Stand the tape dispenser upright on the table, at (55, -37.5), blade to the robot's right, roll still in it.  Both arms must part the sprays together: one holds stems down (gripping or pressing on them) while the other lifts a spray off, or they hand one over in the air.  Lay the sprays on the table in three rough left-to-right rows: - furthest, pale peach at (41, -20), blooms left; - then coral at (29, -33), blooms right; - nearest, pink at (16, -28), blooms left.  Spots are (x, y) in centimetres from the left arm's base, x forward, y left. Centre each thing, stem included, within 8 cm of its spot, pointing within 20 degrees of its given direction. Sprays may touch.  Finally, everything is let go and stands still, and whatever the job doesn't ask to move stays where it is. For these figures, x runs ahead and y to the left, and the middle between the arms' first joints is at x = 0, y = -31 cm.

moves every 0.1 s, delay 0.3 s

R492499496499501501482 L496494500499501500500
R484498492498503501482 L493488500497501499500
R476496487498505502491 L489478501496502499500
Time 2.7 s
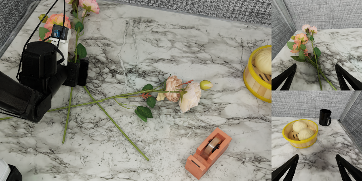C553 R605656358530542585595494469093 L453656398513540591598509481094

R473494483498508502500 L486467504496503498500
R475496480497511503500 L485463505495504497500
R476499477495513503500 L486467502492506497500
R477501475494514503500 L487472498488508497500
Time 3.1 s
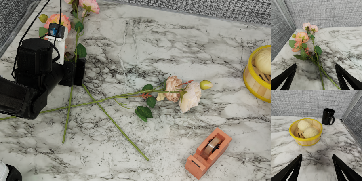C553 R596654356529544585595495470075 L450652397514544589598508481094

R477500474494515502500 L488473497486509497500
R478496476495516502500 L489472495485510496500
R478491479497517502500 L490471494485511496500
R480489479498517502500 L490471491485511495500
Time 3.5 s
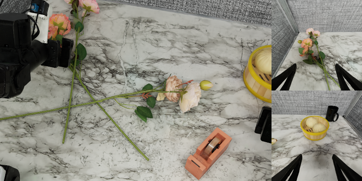C553 R582654350531549581594496467075 L444640400518548586597504478094

R480490478498517502500 L490471490484512495500
R481492477497517502500 L490473489484512494500
R480493477497517501500 L490476488482512494500
R480495476496517500500 L491480486482511494500
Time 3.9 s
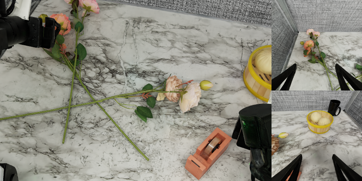C553 R570652345534554577592499460075 L438627401525557579596498471094

R481495475496517499500 L492479486482511494500
R482493475497517499500 L498488486486509495500
R482492475497517499500 L503498486490507495500
R482492475497517499500 L507506486493505496500
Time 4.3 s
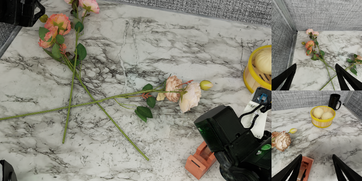C553 R556651340538560571588501452075 L432617402532565569593491465094

R483491476497516499500 L505504490496503497500
R495492481499513497500 L503501495498502497500
R497495482498513497500 L502500496499502498500
R496497484496513497500 L501499498
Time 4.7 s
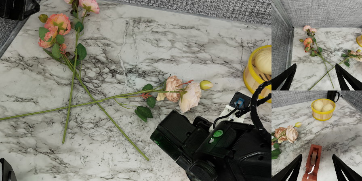C553 R544650335542564564582504442075 L432616399536570562591487462094

R491498487496512497500
R495498488497509497500
R502502490497507495500 L500498501
R507504493498505495500 L500498502
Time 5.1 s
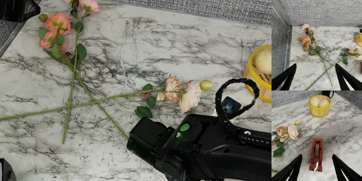C553 R538650332547567558575504434075 L432617398538570560591484461094

R506506496499503495500 L499498501
R505505497499502495500 L499498501
R504506497499501495500 L499498501
R503508498499501495500 L500498501
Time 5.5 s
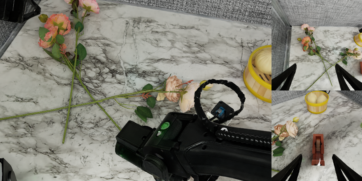C553 R537652330550568554571504430075 L433617398539570560590484460094

R503508498499500495500
R504506498499500495500
R505503497499500495500
R506502497499500494500
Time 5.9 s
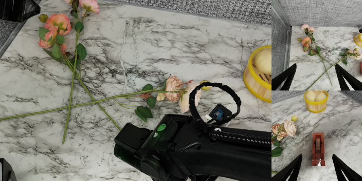C553 R536654330550568553570504429075 L432616398539570561590484460094

R507502497499500494500
R507501497499500494500
R507500497499500494500
R507500497499500494500
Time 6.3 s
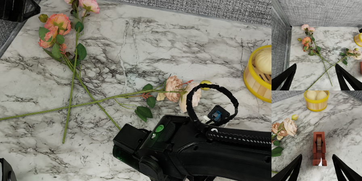C553 R536655330550568553570504429075 L432616398539570561590484460094

R507499498500500495500
R505497499500500496500
R504497500
R503498501
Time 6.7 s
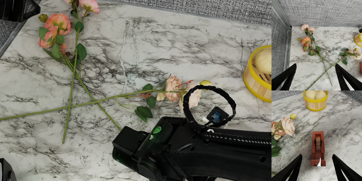C553 R536656329552568552570501429075 L432616398539570561590484460094

R501499501
hold
hold
hold
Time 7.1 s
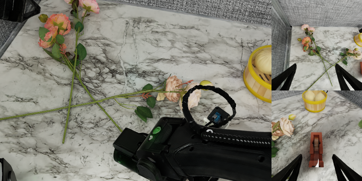C553 R537655329554566552570500429075 L432616398539570561590484460094

R501508502
R503515504
R504524507
R503529509
R503530513
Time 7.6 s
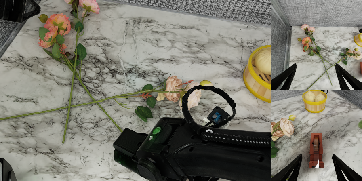C553 R538657329554566553570499429075 L432616398539570561590484460094

R502531514502499503500
R499526513502499504500
R498521512502499504500
R495512510502499504500
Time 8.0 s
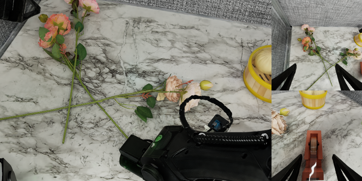C553 R541666330556565551570496429075 L432616398539570561590484460094

R496506508502499503500
R496502506502499503500
R498502504
R499501504
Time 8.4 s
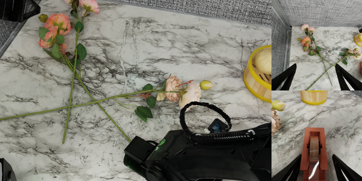C553 R541671332554566552570498429075 L432616398539570561590484460094

R499501503
R499500503501500501460
R499499502500500501460
R499499501500500500460
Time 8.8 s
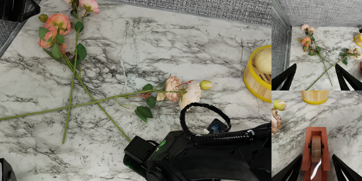C553 R541671333553566553571500429075 L432616398538570561590485460094

R500499501500500500460
R500499501500500500460
R500499501500500500460
R500489501
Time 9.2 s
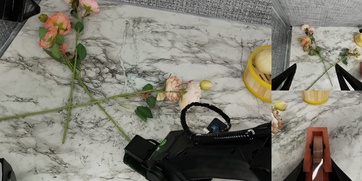C553 R541671333553566553571500429043 L432616398538570561591485460094

R500480500
R500469502
R500459504
R498462505
R498470504503499502490
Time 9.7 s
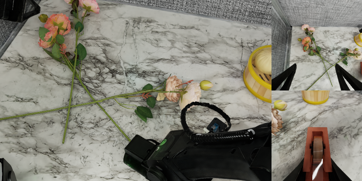C553 R541671333554566552571498429043 L432616398538570561591485460094

R499481501
R499486501
R499486501
R499486501
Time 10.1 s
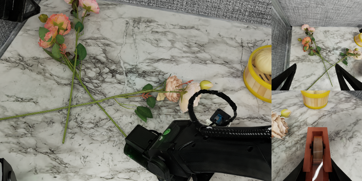C553 R541665334553567552571499429043 L432616398538570561591485460094

R498487502
R497490502
R497494502
R498497502
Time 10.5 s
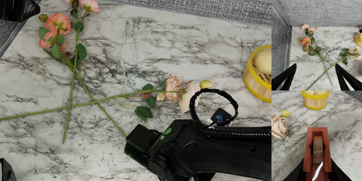C553 R541663333553567552571499430043 L432616398538570561591485460094

R499498502
R499498502
R499498502
R500498502
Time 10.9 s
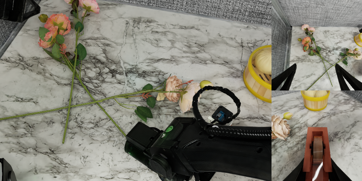C553 R541662334553567553571500430043 L432616398538570561591485460094

hold
hold
hold
hold
hold
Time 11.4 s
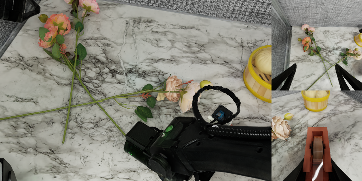C553 R541661334553566553571500430043 L432616398538570561591485460094

R502493510500494500490
R504485520500488500490
R506481527500482500490
R509482530500478499490
R505488531499475497490
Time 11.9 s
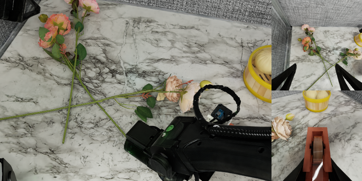C553 R541659336550566556574501433043 L432616398538570561591485460094

R500491532499472498490
R494492535499471500490
R490492536499469502490
R485491538500468504490
